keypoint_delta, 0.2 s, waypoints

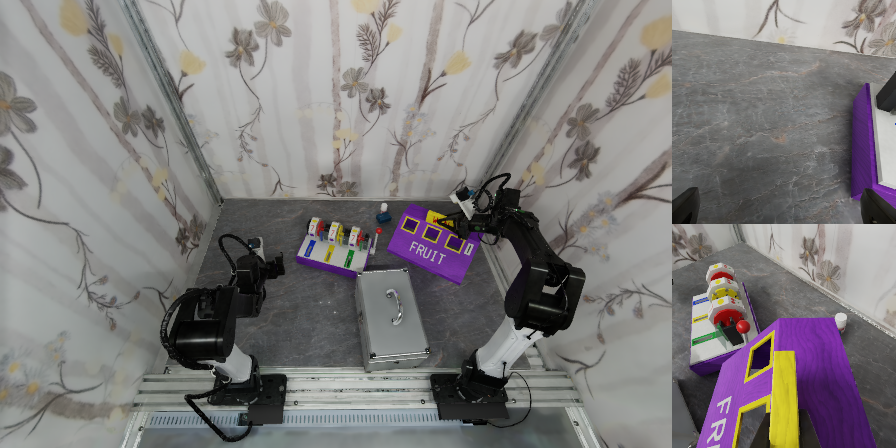R 350 676 571, -75 46 48, 59 13 80, 16. L -232 808 513, 5 41 91, 99 -11 0, 97. Camera 901, 1 77 63, 100 -1 0

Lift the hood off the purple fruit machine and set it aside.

R516521498507485523490478500 L500500500
